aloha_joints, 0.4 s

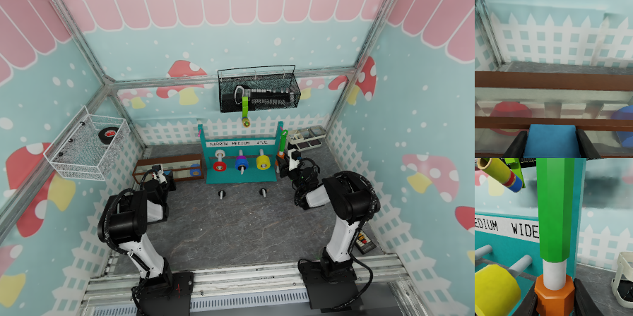R joints 8 109 34 79 -14 3, 454 -200 177, 93 37 7, 38 -93 -2, 31. L joints 7 106 31 62 5 0, 447 356 103, 97 6 -24, 7 -100 2, 44. Camera -96 34 852, 64 -3 -77, -7 -100 -1
[0.126, 1.857, 0.544, 1.076, 0.079, 0.001, 0.47, 0.147, 1.895, 0.595, 1.376, -0.250, 0.044, 0.33]

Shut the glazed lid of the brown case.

[0.128, 1.860, 0.525, 1.033, 0.086, 0.032, 0.43, 0.147, 1.895, 0.595, 1.376, -0.250, 0.044, 0.00]
